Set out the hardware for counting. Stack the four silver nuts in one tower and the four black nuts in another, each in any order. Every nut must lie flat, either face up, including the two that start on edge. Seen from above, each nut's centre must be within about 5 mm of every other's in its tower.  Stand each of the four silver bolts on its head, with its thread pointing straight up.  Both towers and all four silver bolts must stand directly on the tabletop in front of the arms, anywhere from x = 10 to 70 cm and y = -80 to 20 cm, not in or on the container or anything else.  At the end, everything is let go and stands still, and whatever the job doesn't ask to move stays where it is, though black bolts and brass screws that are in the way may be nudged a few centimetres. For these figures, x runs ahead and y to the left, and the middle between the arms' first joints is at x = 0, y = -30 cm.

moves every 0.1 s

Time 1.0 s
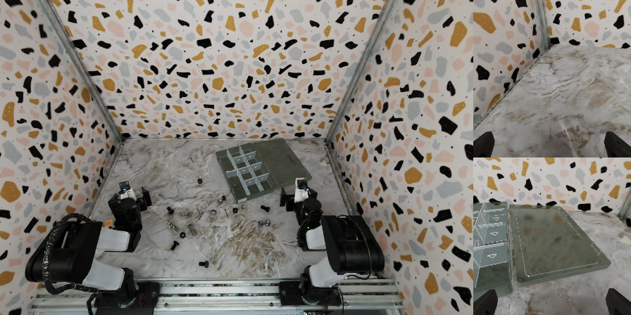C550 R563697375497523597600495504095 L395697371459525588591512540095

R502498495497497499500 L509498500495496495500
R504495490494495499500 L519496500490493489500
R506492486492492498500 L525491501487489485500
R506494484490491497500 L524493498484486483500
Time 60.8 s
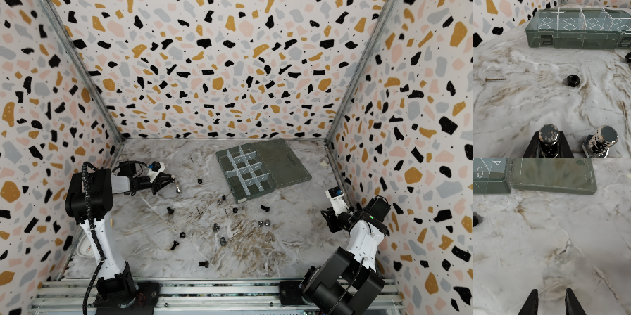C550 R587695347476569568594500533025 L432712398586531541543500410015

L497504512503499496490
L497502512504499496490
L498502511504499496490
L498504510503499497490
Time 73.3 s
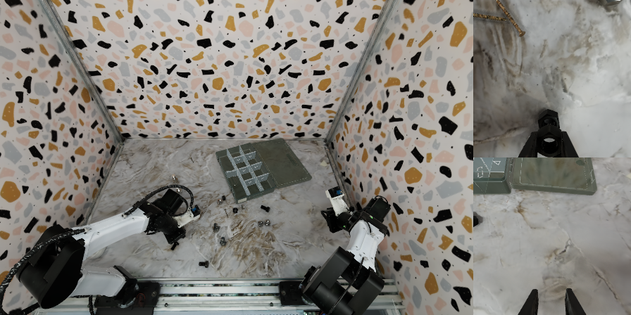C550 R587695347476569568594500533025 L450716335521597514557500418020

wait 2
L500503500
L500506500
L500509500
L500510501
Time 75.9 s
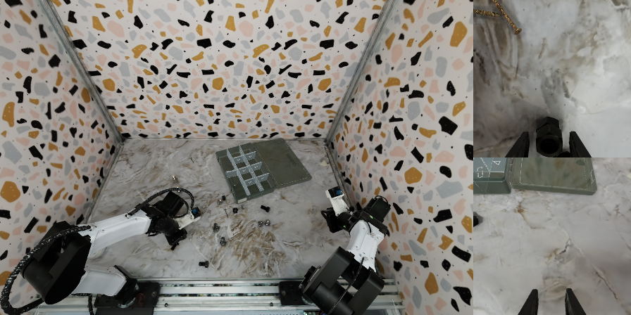C550 R587695347476569568594500533025 L450719335521597515557500418035

L506454503500490500500
L518450511500485499500
L529457515501483499500
L532475512498482501500
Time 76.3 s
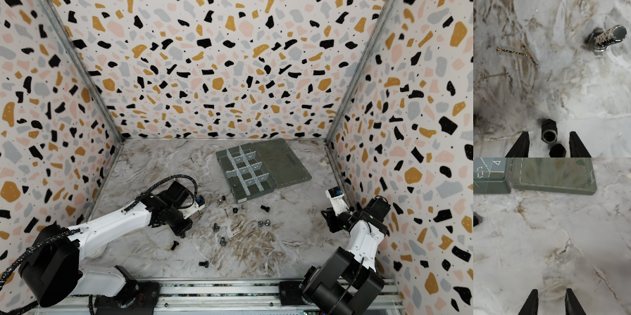C550 R587695347476569568594500533025 L458706340521596519565501424035

L519490506496485502500
L521493510497484502500
L526494515499483501500
L537494520500482500500
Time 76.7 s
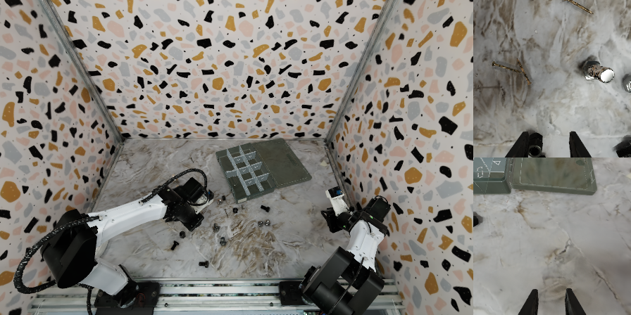C550 R587695347476569568594500533025 L467706343517597518574500432035

L529494516501485499500
L528493517501484499500
L531493519501483499500
L539493522501482499500
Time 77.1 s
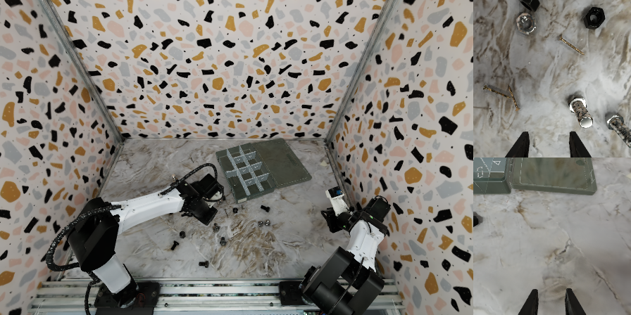C550 R587695347476569568594500533025 L478706348515597520582499442035

L529494516501486500500
L527495514501485500500
L528495515500484501500
L533496518501483501500
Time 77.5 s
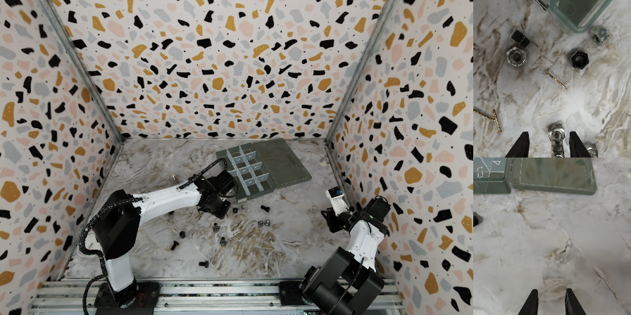C550 R587695347476569568594500533025 L489706354513597522588499453035

L527496514500486501500
L518501509500487501500
L513503507500488502500
L512505507500489502500
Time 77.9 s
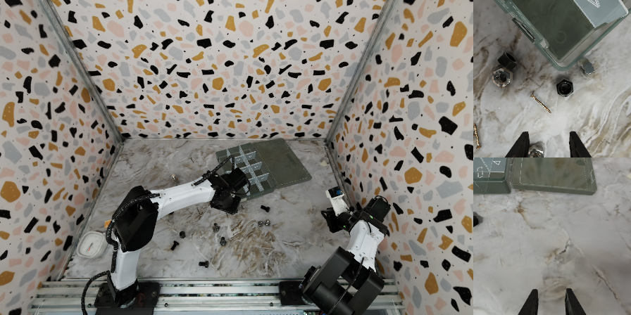C550 R587695347476569568594500533025 L496707358511597523593499463035

L512505506500490502500
L509502505501492501500
L507500504501493501500
L507499503501494501500
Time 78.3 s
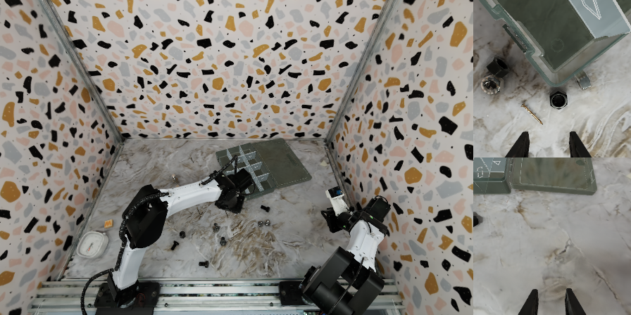C550 R587695347476569568594500533025 L500710360509597523595499469035

L508500504501494501500
L507501503501494501500
L506501502501495502500
L503499501501496502500
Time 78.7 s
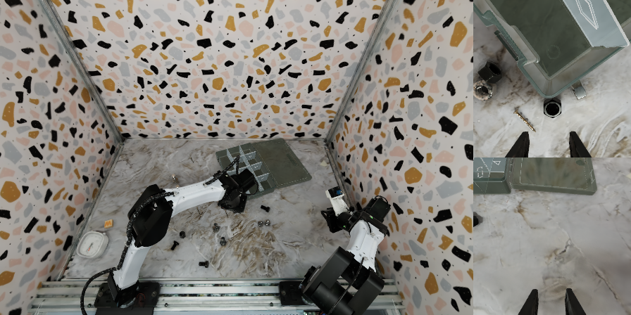C550 R587695347476569568594500533025 L502712361508597524596499472035

L502496501501497501500
L500496500
L500495500
L500495500
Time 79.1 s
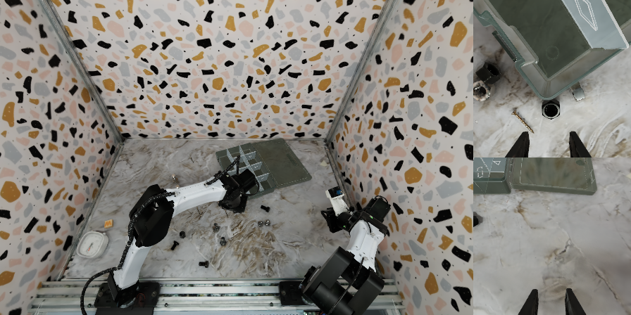C550 R587695347476569568594500533025 L502712361508597524596499473035

L500495500
L501496500
L501497500
hold
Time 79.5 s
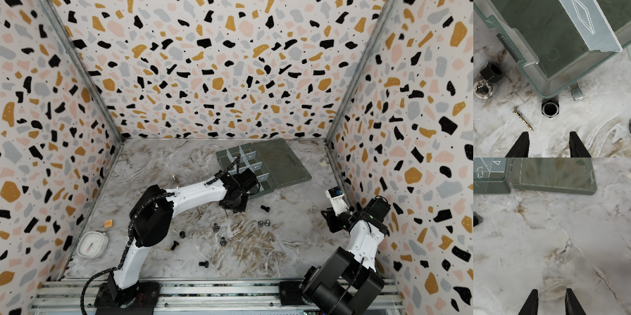C550 R587695347476569568594500533025 L502710361507597525597499475035

hold
hold
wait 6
L501509502500501500500
L501517504500502500500
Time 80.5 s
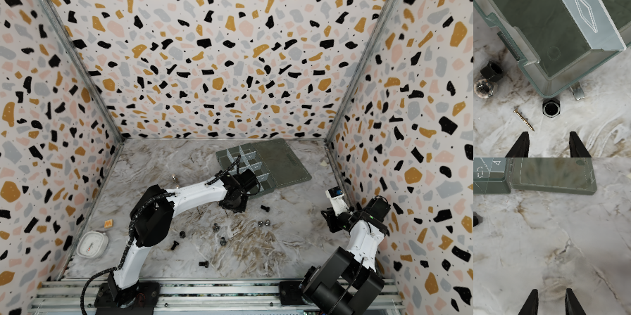C550 R587695347476569568594500533025 L502711361506597525597500475035

L502522505500503500500
L501522505500503500500
L499520503500503500500
L498517502
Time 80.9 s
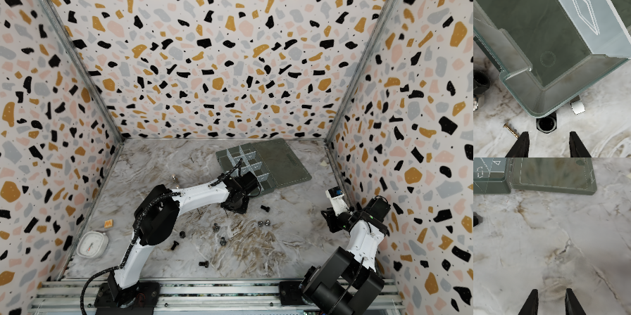C550 R587695347476569568594500533025 L504716362507597525596500473035

L497516501
L497516502
L497516501
L497517501
